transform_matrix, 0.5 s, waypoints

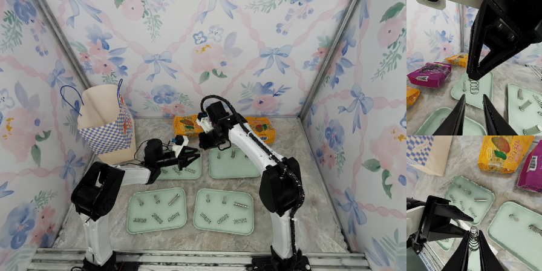R 428 -45 185, 28 48 -83, 48 -82 -31, 16. L 415 -15 146, 29 -95 -13, -95 -30 10, 30. Camera -103 -56 878, 64 1 -76, -3 -100 -3
right matrix: 0.834 0.476 0.278 0.428 0.311 -0.823 0.476 -0.045 0.456 -0.311 -0.834 0.185; gripper: 0.016
left matrix: 0.132 -0.948 0.289 0.415 -0.094 -0.302 -0.949 -0.015 0.987 0.098 -0.129 0.146; gripper: 0.030

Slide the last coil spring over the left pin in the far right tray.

right matrix: 0.932 0.200 0.301 0.466 0.055 -0.901 0.429 -0.114 0.357 -0.384 -0.852 0.160; gripper: 0.000
left matrix: 0.095 -0.953 0.287 0.399 -0.238 -0.302 -0.923 0.035 0.967 0.020 -0.255 0.157; gripper: 0.031
